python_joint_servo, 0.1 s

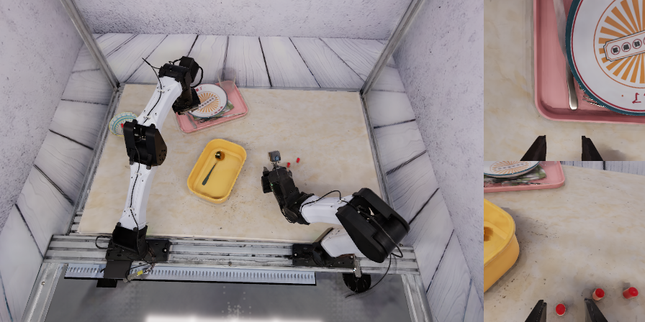R joints 43 79 16 31 24 13, 288 -131 81, 85 23 -48, 27 -96 2, 29. L joints -15 147 148 -80 -7 -40, 519 193 112, 23 9 -97, 44 -90 2, 26. Camera -165 -37 951, 48 1 -87, 3 -100 1
right.servo_j([0.747, 1.380, 0.287, 0.533, 0.418, 0.220])
right.gripper.move(0.029)
left.servo_j([-0.265, 2.562, 2.588, -1.400, -0.131, -0.691])
left.gripper.move(0.026)

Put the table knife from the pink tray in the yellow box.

right.servo_j([0.751, 1.180, 0.471, 0.001, 0.433, 0.306])
right.gripper.move(0.030)
left.servo_j([-0.322, 2.580, 2.503, -1.302, -0.178, -0.896])
left.gripper.move(0.027)
